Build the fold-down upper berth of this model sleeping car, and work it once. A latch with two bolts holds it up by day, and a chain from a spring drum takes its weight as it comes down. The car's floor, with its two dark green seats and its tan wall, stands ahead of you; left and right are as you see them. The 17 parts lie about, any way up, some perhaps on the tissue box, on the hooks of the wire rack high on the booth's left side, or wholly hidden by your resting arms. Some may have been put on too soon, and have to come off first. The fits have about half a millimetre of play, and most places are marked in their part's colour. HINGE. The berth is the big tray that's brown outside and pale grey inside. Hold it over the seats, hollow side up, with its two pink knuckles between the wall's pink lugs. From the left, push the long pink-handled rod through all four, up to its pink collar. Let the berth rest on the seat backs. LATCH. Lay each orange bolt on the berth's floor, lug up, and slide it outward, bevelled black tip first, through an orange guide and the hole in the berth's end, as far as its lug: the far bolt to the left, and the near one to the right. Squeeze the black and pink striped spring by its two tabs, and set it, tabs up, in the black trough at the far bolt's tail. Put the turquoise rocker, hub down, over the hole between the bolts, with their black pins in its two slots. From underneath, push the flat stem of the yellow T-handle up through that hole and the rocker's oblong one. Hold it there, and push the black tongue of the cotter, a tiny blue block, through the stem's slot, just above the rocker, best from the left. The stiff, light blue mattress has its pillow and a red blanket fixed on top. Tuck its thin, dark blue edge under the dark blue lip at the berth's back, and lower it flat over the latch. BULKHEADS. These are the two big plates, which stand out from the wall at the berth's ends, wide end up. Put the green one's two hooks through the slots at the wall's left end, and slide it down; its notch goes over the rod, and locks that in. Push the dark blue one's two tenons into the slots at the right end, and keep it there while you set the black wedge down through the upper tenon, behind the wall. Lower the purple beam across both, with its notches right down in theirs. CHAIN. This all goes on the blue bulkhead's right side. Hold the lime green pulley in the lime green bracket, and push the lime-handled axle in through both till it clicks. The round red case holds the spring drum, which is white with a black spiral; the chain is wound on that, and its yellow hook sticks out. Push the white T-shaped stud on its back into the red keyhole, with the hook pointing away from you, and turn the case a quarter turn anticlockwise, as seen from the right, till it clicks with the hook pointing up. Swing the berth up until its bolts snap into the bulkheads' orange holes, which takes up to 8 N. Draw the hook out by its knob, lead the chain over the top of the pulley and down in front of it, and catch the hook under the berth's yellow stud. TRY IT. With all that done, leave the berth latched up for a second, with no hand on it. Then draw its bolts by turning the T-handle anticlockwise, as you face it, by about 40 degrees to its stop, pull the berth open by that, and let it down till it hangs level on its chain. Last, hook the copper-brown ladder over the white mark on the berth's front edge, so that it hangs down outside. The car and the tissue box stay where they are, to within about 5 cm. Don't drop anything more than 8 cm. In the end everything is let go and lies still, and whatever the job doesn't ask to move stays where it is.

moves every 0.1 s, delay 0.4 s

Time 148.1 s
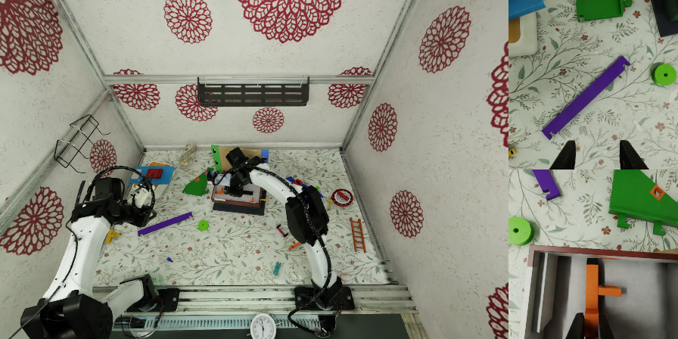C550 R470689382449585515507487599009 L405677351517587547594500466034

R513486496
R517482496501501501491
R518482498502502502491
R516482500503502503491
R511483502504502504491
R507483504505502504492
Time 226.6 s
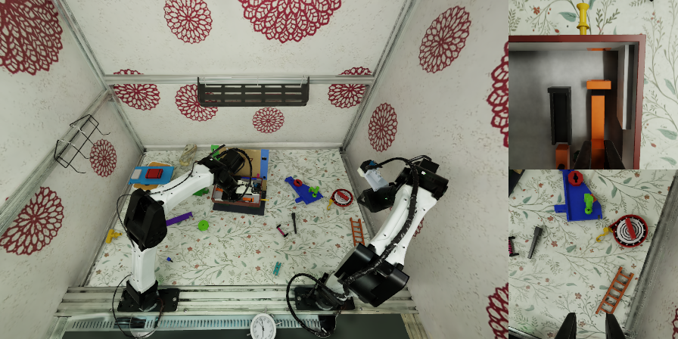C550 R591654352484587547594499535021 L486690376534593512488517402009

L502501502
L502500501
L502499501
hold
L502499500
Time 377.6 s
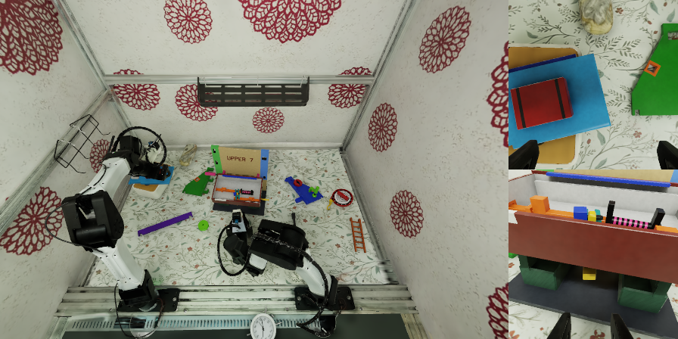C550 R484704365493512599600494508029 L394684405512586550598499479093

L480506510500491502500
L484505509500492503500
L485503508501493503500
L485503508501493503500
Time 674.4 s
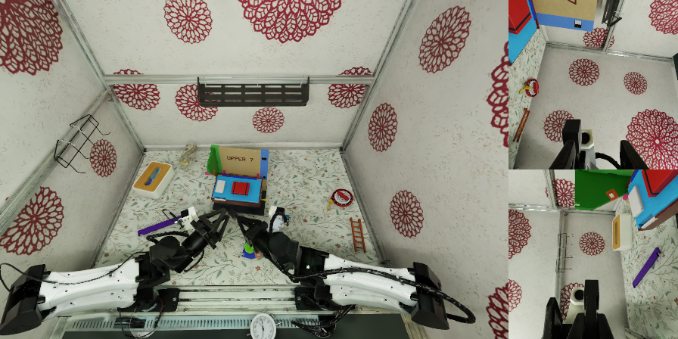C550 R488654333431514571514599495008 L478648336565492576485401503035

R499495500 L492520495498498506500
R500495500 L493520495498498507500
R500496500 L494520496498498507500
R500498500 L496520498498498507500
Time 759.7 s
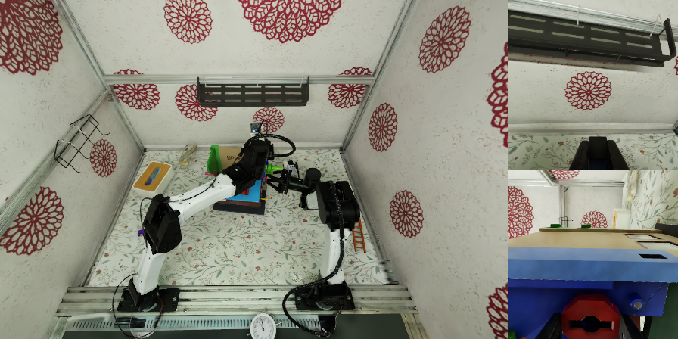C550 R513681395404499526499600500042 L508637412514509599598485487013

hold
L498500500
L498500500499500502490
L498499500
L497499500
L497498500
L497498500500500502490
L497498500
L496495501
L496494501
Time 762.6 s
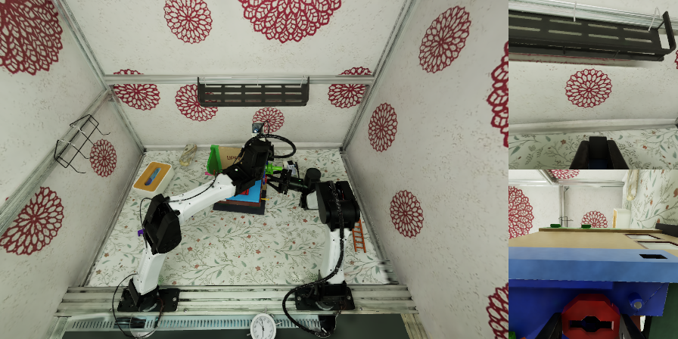C550 R513681395404499526499600500042 L508638411516510598598488485013

L506499499502497506490
L507500499502497506490
L506502499502497504490
L504504499502497503490
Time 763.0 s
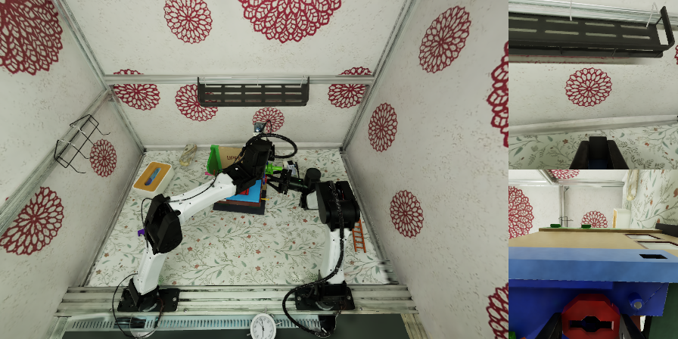C550 R513681395404499526499600500042 L509638411516511598599492485013

L503505499502497502490
L503507499502497501490
L503509499502496501490
L502509499502496500490
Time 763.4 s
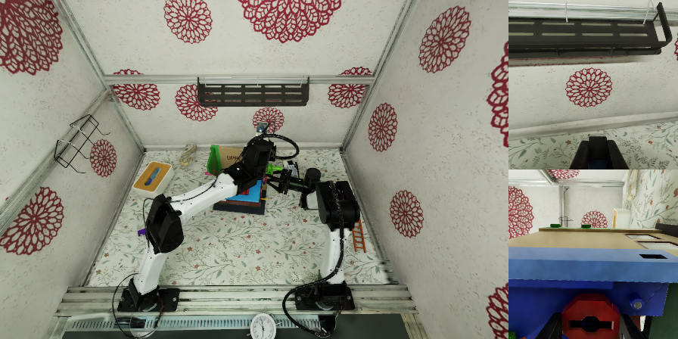C550 R513681395404499526499600500042 L510638411516511598599497484013

L502507499502496500490
L502506499502497500490
L502504499502497500490
L502503500501497500490
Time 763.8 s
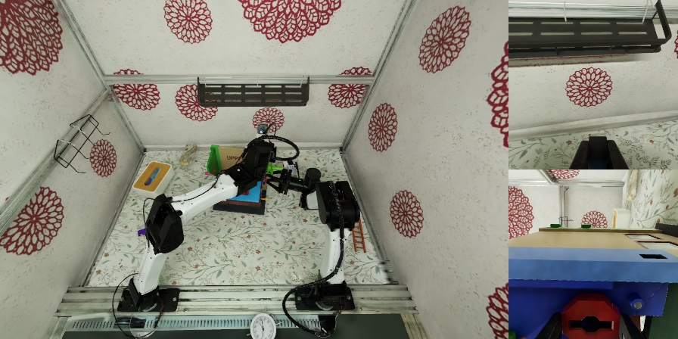C550 R513681395404499526499600500042 L510639411516511598599498484013

L501501500501497499490
L501501499501497499490
L501501500501497499490
L501501500501497499490
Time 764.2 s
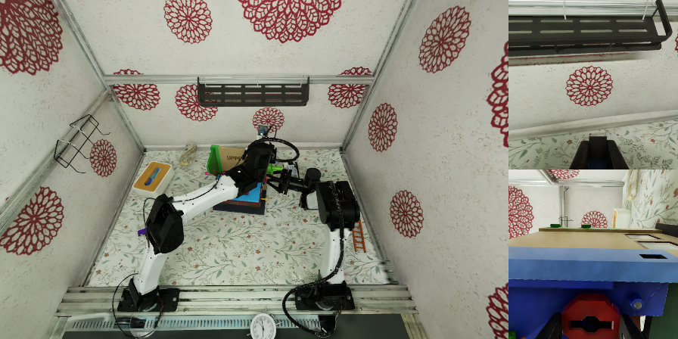C550 R513681395404499526499600500042 L510640411516510598599499484013

hold
hold
hold
hold
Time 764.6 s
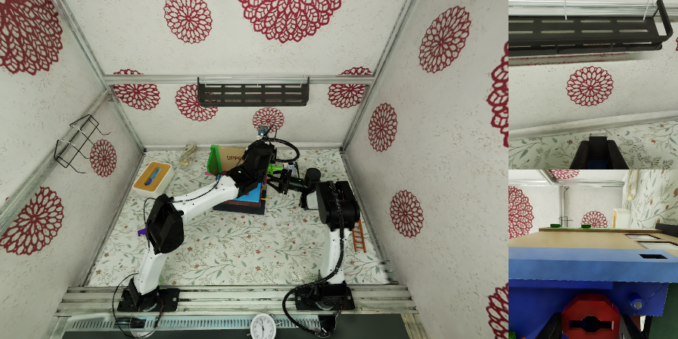C550 R513681395404499526499600500042 L510640411515510598599499485013

L503500500501499498490
L505499499
L507498499502501496490
L509496499502501495490
L511496498502502495490
L512494498502503494490
L512493498502503494490
L512491498503504493490
L512490498503504493490
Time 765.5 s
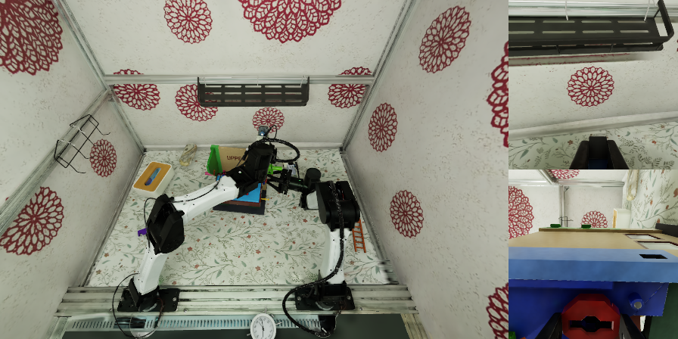C550 R513681395404499526499600500042 L510640411515510598599499485013

L512490498503504493490
L512490498503504493490
L512490498503504493490
L511489498503503493490
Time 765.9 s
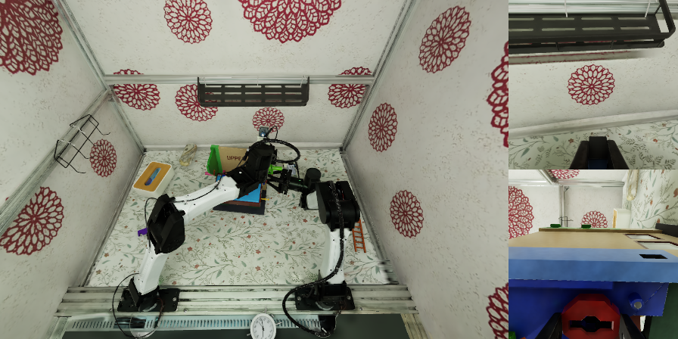C550 R513681395404499526499600500042 L510641411514511598599500486013

L509486498503503492490
L508484498503503492490
L507484499503503492490
L507485499503503493490
L506486498503504493490
L506487498503504494490
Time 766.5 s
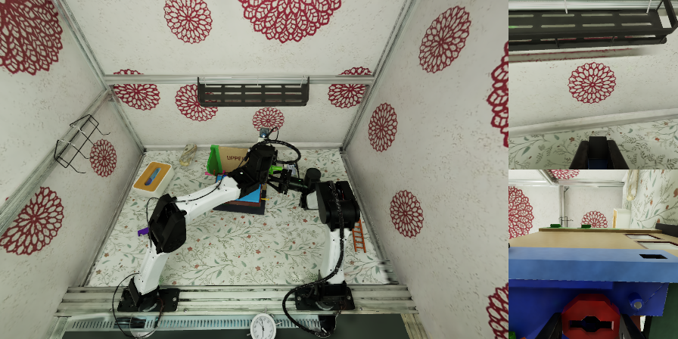C550 R513681396404499526499600500042 L510643411513511598599501486014

L506488498503504494490
L506488498503504494490
L506489498503504495490
L506489497503504495490
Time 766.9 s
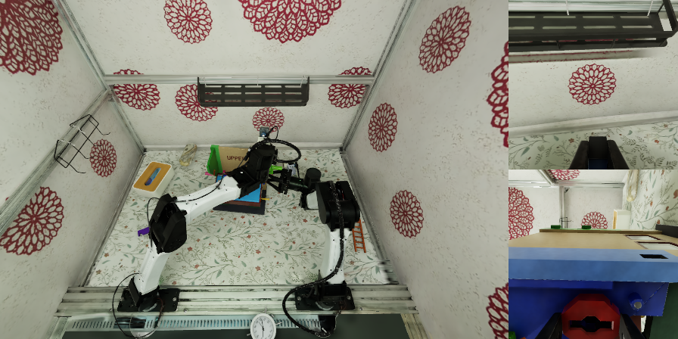C550 R513681396404499527499600500042 L510642412513511599599499487014

L506489497503504495514
L506489498503504495513
L505490497502503496511
L497502498499499503500
L492510500497496507500
L491512501496496507500
L491503501496496507500
L492492500497496506500
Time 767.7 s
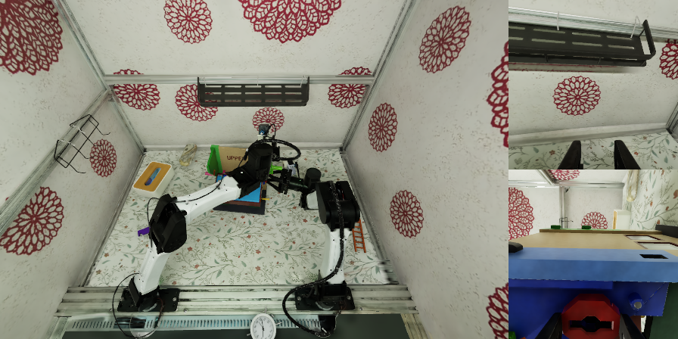C550 R513681396404499527499600500042 L514636411520503598597489480026

L492488500498497505500
L493490501499497503500
L494500501499497504500
L494503501499497504500
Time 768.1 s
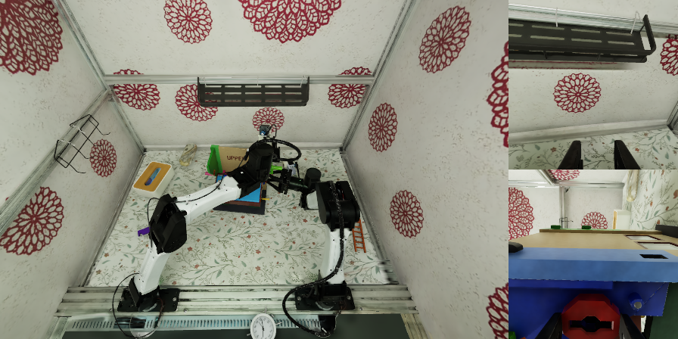C550 R513681396404499527499600500042 L514637411520506598598491480026

L495501501499498503500
L495501501499498503500
L496500501500498502500
L496498501
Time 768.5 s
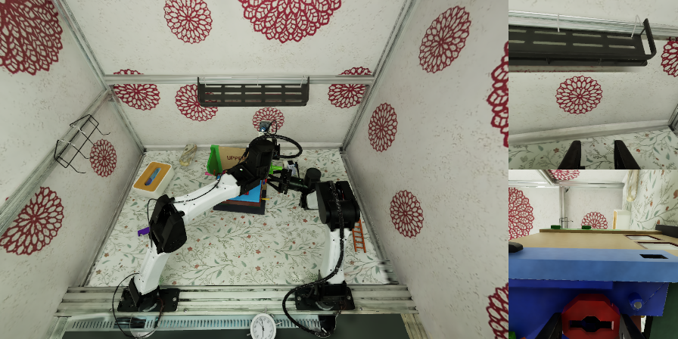C550 R513681396404499527499600500042 L514634411519506598598492481026

L497497501
L499497500
L500497500
L500497500
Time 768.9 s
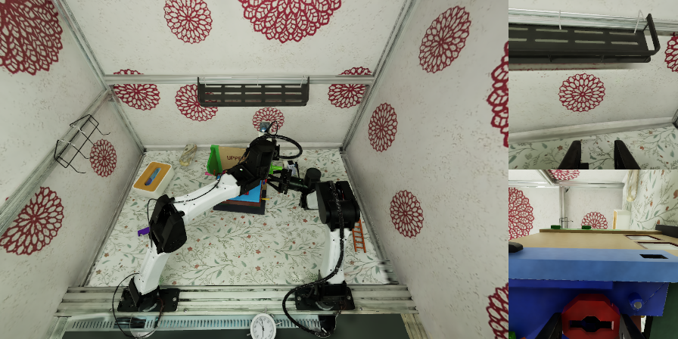C550 R513681396404499527499600500042 L513635411518508598598494482026

L500497500
L500498500
L500498500
L500498500
L500498500
L500498499
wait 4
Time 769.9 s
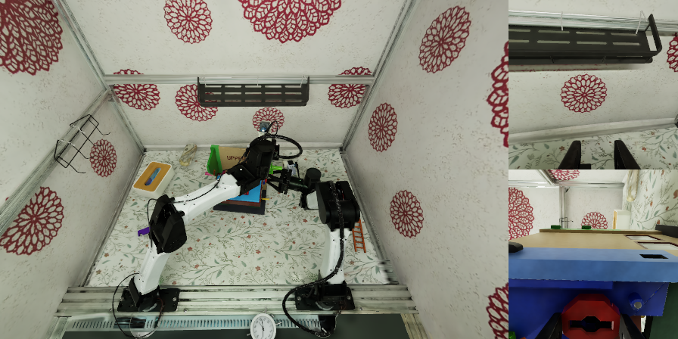C550 R513681396404499527499600500042 L513635411517507598598494483026

L499501500496506503474
L499502501493512505474
L499503500489517507492
L497506502487519509500
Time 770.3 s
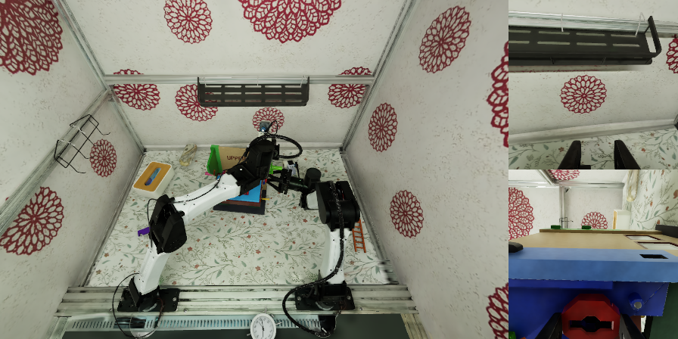C550 R513681396404499527499600500042 L513635411517507598598494483026

L498510503486520510500
L501514501485521510500
L502516498485522511500
L503518497484523511500
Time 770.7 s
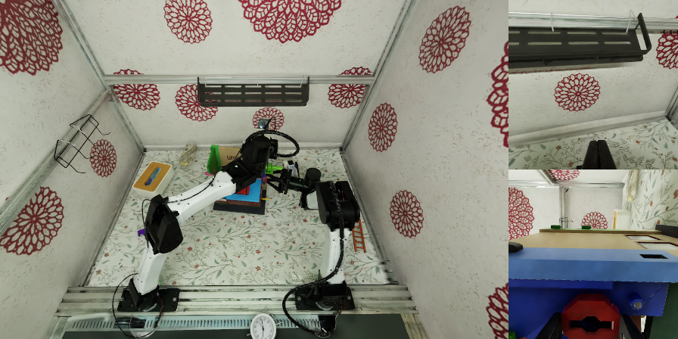C550 R513681396404499527499600500042 L512632411526512596596496474000

L503523497487517509500
L505530498490512508500
L508544499491507508500
L507545500493505507500
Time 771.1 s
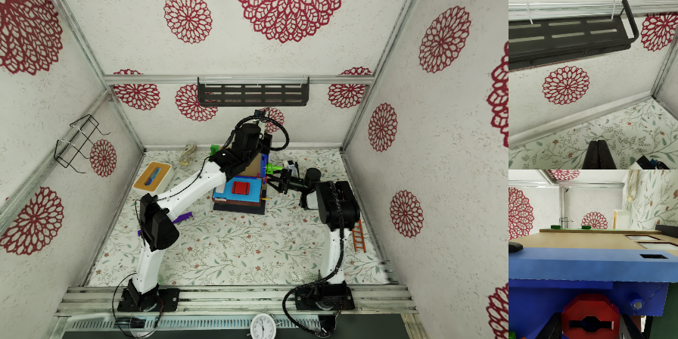C550 R513681396404499527499600500042 L510630412541523588591498458000

L505541501494503505500
L504530501496502503500
L503517502
L502512502
